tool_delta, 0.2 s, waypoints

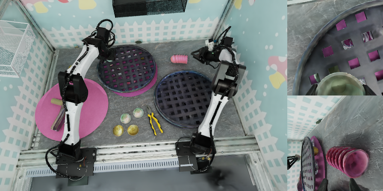R 293 805 693, -71 48 51, 55 84 -3, 30. L -226 800 684, 5 89 45, 99 0 -12, 57. Camera 899, -2 89 46, 100 2 0

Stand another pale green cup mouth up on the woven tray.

R500505501499501501499 L502502498500501500490
